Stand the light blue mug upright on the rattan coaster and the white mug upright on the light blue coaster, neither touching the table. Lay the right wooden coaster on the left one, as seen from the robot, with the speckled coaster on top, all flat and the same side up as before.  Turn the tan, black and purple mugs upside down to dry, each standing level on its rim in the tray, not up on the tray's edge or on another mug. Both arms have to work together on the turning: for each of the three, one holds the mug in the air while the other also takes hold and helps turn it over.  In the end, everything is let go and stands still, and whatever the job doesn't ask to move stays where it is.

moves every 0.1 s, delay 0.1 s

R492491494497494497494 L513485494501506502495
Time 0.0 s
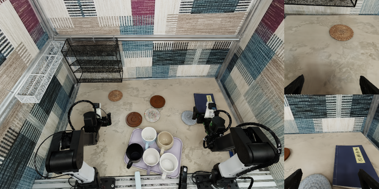C552 R587694376498517599600502501094 L433708374503548588600497498093

R485483488493488494494 L526470489501512505495
R475484478485480489489 L546460479497523508488
R467496473477474485492 L561460472492531510490
R461516466467469481488 L571464468486537512485
R458530459461467478491 L574469464482539513490
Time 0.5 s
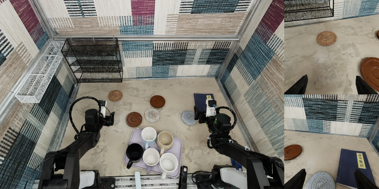C552 R580683370482526595597491521078 L450691368521549585596506473076

R458538443456465475488 L575485457475543515484
R457539430455463473492 L574499450471546517489
R461533418455464472488 L574508448472548517484
R467528412456465471491 L573512447475550516489
R468519414460467471488 L570514450480547513484
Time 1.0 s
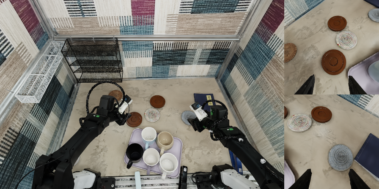C552 R563690350464573558574484565059 L482684357549573548564508423051

R469513419464468470492 L568512456485545510489
R465505423471467471489 L556515464489536506488
R463497427477467473492 L546517470490529504493
R459496433482467476489 L525511479493518502500
R456500440485469477492 L514502488496511500500
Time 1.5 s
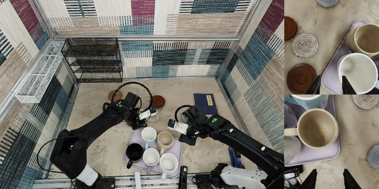C552 R542690322475596514527493596042 L503692345553584513524500403035

R464508453488476480492 L506495493498506498500
R472512465490482482500 L505493496499504498500
R489506480494491488500 L505493496499503498500
R498500490497497493500 L505493496498503498500
R504495495499500497500 L505494497499502498500
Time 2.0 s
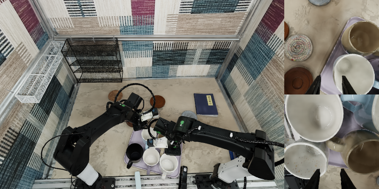C552 R529695310492600499501501600035 L504691344554584511521499402035

R504494496 L504497497
R504494496 L502501497
R503494496 L500502498
R503494496
R502496497
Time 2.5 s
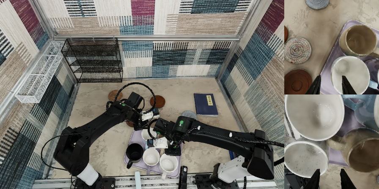C552 R530694309493600498502502600035 L505690343555583510520498402035

R501497498
R501498499
hold
hold
hold
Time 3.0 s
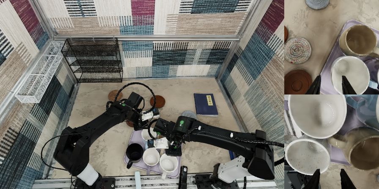C552 R531693309494600498502502600035 L505690343555583510520498402035

hold
hold
R495505499500492500500 L499509500
R491509497500485500500 L499517499
R490519497500482500500 L500523500
R490529498500483499500 L501524502
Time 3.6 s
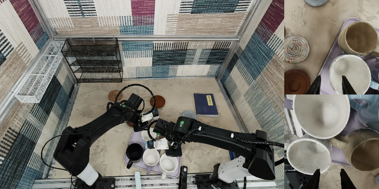C552 R530693308493600498493501600035 L504694342554584508520497402035

R494537499499488499500 L503523505
R497541498499492498500 L504522505
R498531499499495499465 L504514506503500498466
R496520500499496500465 L504506506503500498466
R496512500499497500486 L502502504502500499485
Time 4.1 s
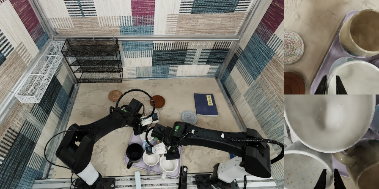C552 R529702308494600498486501599007 L505701342555583509520497402008

R499511499499497499494 L500504502501500500493
R499511499499497499494 L500504502501500500493
R499511499499497499494 L501503502501500500493
R499511499499497499494 L500503502
R499511499 L500503502
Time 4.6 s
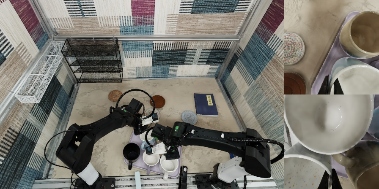C552 R528702308494600498484501599007 L505701342555583509520497402008

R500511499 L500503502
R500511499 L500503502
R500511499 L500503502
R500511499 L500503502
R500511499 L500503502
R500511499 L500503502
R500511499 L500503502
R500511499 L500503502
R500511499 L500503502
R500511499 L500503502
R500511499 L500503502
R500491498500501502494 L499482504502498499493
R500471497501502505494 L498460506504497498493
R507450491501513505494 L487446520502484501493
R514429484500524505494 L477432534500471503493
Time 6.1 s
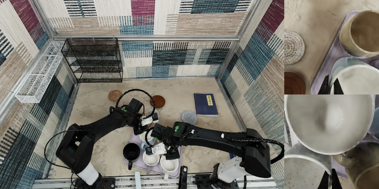C552 R528701307493600498484500599007 L504700342553585508522496402008

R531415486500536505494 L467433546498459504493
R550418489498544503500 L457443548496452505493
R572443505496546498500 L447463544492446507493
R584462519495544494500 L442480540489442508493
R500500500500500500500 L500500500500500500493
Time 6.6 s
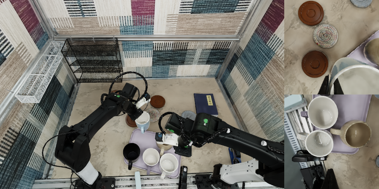C552 R542673309484599505529500596000 L490684361535589529569497428008

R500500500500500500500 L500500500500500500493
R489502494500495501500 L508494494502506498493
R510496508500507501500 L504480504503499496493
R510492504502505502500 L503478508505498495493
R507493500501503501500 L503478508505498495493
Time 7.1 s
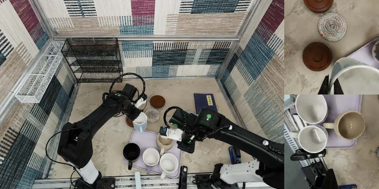C552 R540675309485599504528500596000 L489690359531592525568496427008

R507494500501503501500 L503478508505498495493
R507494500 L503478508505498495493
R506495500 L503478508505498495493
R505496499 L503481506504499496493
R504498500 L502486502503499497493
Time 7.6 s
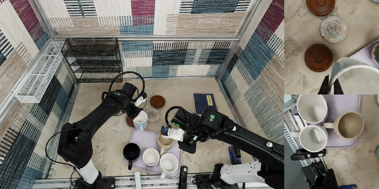C552 R541673309483598505528500596000 L489687361533590527569496428008

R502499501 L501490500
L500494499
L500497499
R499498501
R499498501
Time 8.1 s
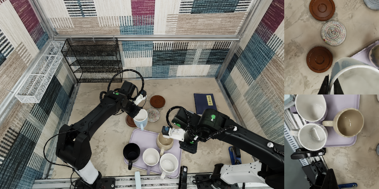C552 R542673309485599505530500595000 L490684361535589529570496428008

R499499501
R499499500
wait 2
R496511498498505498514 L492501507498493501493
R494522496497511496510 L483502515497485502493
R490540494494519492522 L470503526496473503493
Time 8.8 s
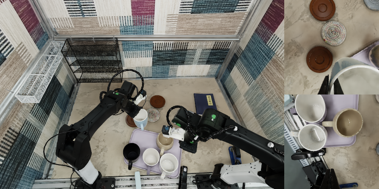C552 R542674309485599506534500594011 L489683362535589530572495431008

R487555492492525489514 L459507535494464504493
R486554493492526490518 L452514539492458505493
R487547495494525492510 L449519540491455505493
R490528497497517497505 L446520538491452505493
R494516498499510499500 L444518537492449505493
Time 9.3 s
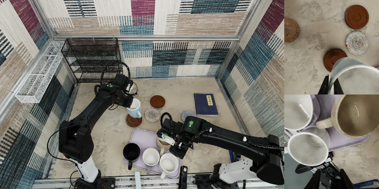C552 R538691306498600499559502581033 L473682378517590539596493473008

R497509497500504500500 L442516536494446506493
R500508496 L440516534495444506493
R501508496 L441517531496446506493
R502508496 L441518530497448506493
R502506496 L443517530498452507493
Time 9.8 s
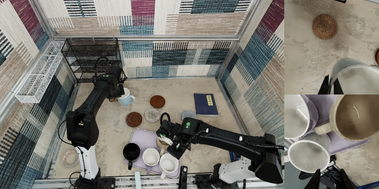C552 R537692306497600499562503578033 L454683394492591540593493536008

R501504498 L445517531500455507493
R500502499 L454515529501464507493
L461515526501471507493
L472514513499481507493
L481515503497489507493
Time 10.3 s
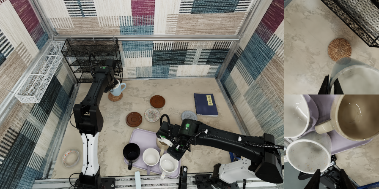C552 R537693305498600499562502579033 L440683408476589539571488570008

L486515494495494507493
L488514495495496507493
L488514496495496507493
L488514497495496507493
L490513498496497507493
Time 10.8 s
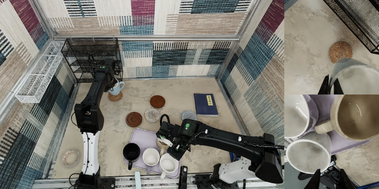C552 R537693306498600499562502579033 L439684407473589537568491573008

L492511499497498505493
L495505499498499503493
L497500499
hold
hold
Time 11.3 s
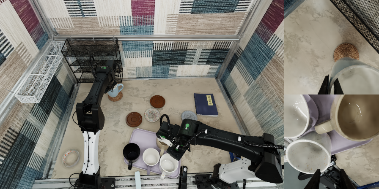C552 R537693305498600499562502579033 L437687407468589533567497574008

hold
L500499502
hold
hold
hold
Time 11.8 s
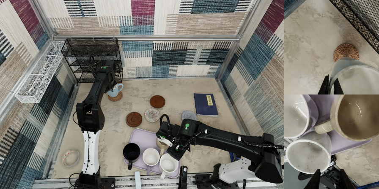C552 R537693305498600499562502579033 L437687407468589533567496574008

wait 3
R499508500 L501510506
R498517499499500499500 L502520513
R497523499 L502529518
R495525501 L502532523
R493523502 L501527520
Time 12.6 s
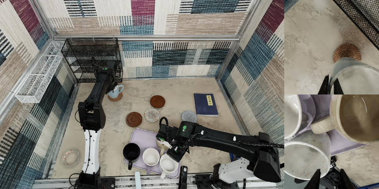C552 R538700304502600497561501579033 L437695410468590530567499574008

R492522503502501503500 L501519518503500499493
R492514503502501503500 L501511514504501499493
R492506503502501503500 L502509512504501499493
R493500504501501504467 L502505509504501499527
R495499503501501503467 L502505505502501499527
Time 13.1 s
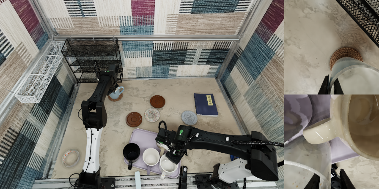C552 R537705304501600498561502579014 L436701415468589533566497575013

R497499502501501502486 L502507501500501500521
R497499501500500502494 L501509496
R497499501500500502494 L501510494496501500500
R497499501500500502494 L501510493496501500500
R497499501 L501509493496501500500
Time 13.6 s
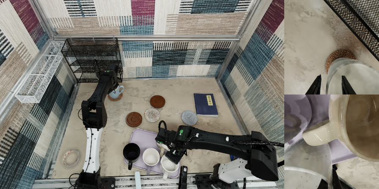C552 R537705305501600498562501579007 L437700416468588535566494575034

R497499501 L501507495497501500500
R497499501 L501502498
R497499501 L501500498
R497499501 L501500498
R497499501 L501499498
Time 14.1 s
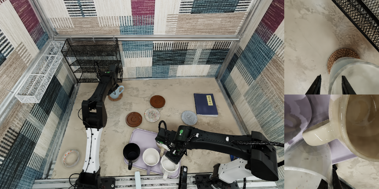C552 R537705305501600498562501579007 L437703415468589534567496574034

R497499501 L501498498
R497499500 L501498498
R497499500 L501498498
R497499500 L501498498
R497499501 L501497499
R498499500 L501496499
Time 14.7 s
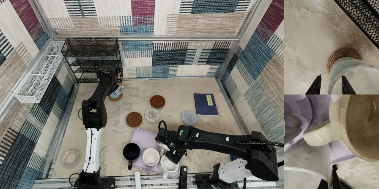C552 R537705305500600499562501579007 L437703415468589533567497574034

L501496499
L501497499
R502500499 L501497500
R504500499 L500497500
R505500498 L500497500
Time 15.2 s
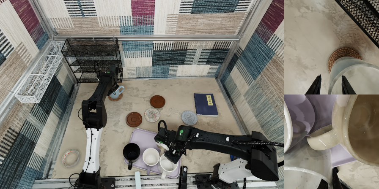C552 R535705305498600499561502579007 L437703415468589533567497574034

R504500498 L500498501
R504500498 L500498501
R504500499
R504500499
R502482496501500502494 L503480497502500500500
R501464494503500505494 L506462493504500500500
R497451476502501506494 L510456488503499500500
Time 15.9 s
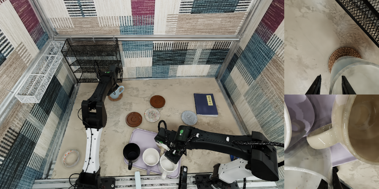C552 R537704305499600499561502579007 L437701413468589532567497574034

R489443460502502506494 L514456486502499500500
R492439453500508504494 L515462486502499500500
R501437456497515500494 L513470485501499501500
R521443495498525498494 L506483488
R535451528499530497494 L501489495
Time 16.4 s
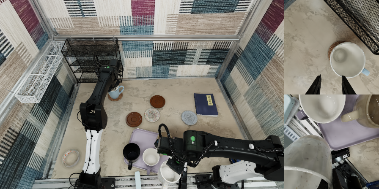C552 R533680289492600498563506578007 L442686408470589535568495573034

R544470557500532495494 L498494500502497501500
R544482569502529494494 L497496502502497501500
R538496572501525494494 L498496503503498501500
R531505575499523494494 L498496504503498501500
R530510577500523495494 L498496504503498501500
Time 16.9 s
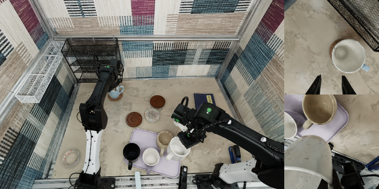C552 R550674316499600498592502539007 L442685407470589534568495574034

R531510578501524497494 L498497504503499501500
R533509578504526499494 L499497504
R534509579505528499494 L500498503
R537515577505531499494
R539520576504534498494
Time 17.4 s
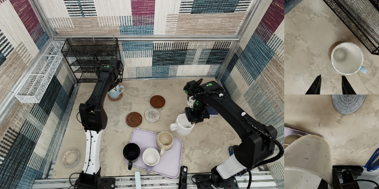C552 R565681346501600495600499500007 L442683409468588537567493574034

R541525568504536498494 L500504499
R542528563503537498494 L500504499
R536527547503532497494 L500504499
R531524535501526497494 L500503499
R518513521502517497494 L500503499
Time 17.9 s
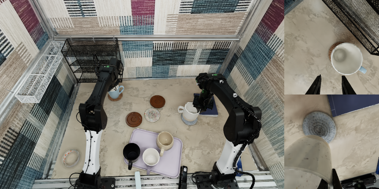C552 R582694367501600492590496458007 L442684408468588536567494574034

R508503514503509498494
R502497510504505498494
R501496509503503499494
R501496508503503499494
R501496508503502499494
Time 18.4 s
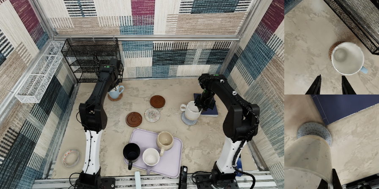C552 R583695369501600493587496452007 L442684408468588536567494574034

R501497506502502499494
R501499504
R501501502
R501502501
hold
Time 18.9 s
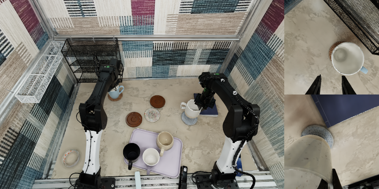C552 R583694370501600494586497450007 L442684408468588536567494574034

hold
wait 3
R499510499501500499494
R497521498
R497528496501500498494
R496528496
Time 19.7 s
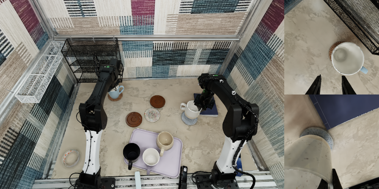C552 R583700370502600494586495449007 L442684408468588536567494574034

R496521498
R497516500
R498509501503500500528
R498507500502500500528
R498505498501500499520
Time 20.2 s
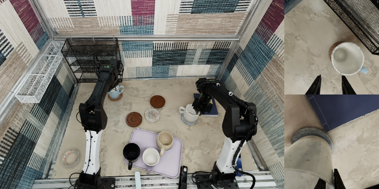C552 R583705371502600497586496449033 L442684408468588536567494574034

R499504494
R499504492
R499504491
R500503492
R500501494
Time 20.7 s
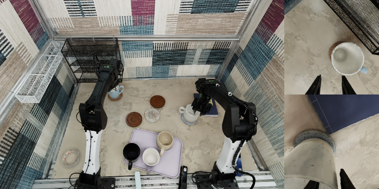C552 R582706370502600496586496449034 L442684408468588536567494574034

R501499497
R501498499
R501498499
hold
hold
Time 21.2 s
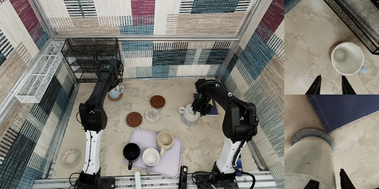C552 R582706370503600496586495449034 L442684408468588536567494574034

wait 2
R500482499501500501500
R500463500503500501500
R497442501503500501500
R494429505504500501500
R469448515505503501500
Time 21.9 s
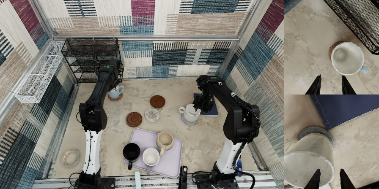C552 R582692372503600502586498449034 L442684408468588536567494574034

R445475521504505501500
R426504529504508501500
R421524538504511502500
R428540546507513502494
R434545553511513502494
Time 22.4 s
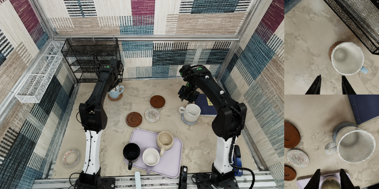C552 R554688381502599510585504447032 L442684408468588536567494574034

R444554554511511501495
R450560553510509501500
R464559546507507501500
R475553539505505500500
R486533528504503500500
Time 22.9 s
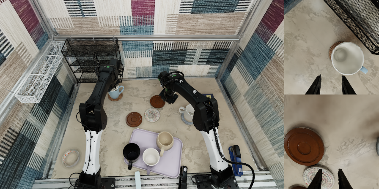C552 R535709395503599517580508441028 L442684408468588536567494574034

R493517520504502500500
R496507512503501500500
R497505510503501500500
R497507509
R498508507
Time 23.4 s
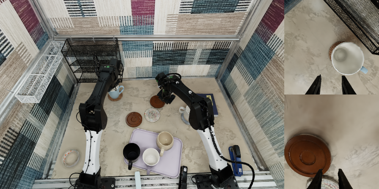C552 R534711399503598519579509440028 L442684408468588536567494574034

R498508506
R498508504
R499506502
R499502501
hold
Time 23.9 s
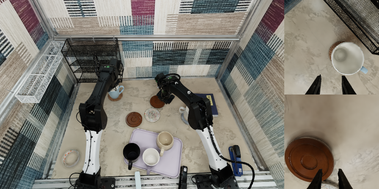C552 R533714400503598520579510440028 L442684408468588536567494574034

hold
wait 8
R499510498
R497519497
R498525497
R498525498
